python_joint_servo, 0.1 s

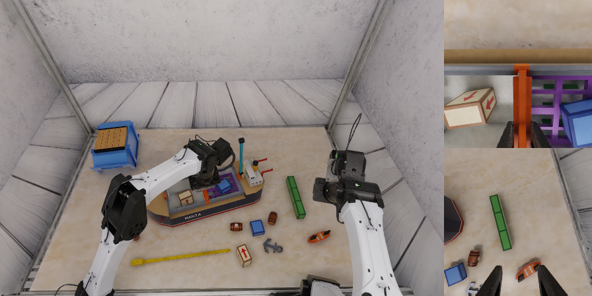R joints -13 62 60 -55 1 0, 267 -369 201, 54 -13 -83, -23 -97 0, 41. L joints -44 129 117 -72 -13 -59, 363 13 93, 23 9 -97, 27 -96 -2, 15. Camera -136 -49 865, 66 -1 -75, -2 -100 -1
right.servo_j([-0.224, 1.078, 1.047, -0.959, 0.009, -0.006])
right.gripper.move(0.041)
left.servo_j([-0.764, 2.254, 2.044, -1.255, -0.223, -1.026])
left.gripper.move(0.015)

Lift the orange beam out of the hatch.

right.gripper.move(0.042)
left.servo_j([-0.763, 2.224, 2.028, -1.244, -0.221, -1.025])
left.gripper.move(0.000)
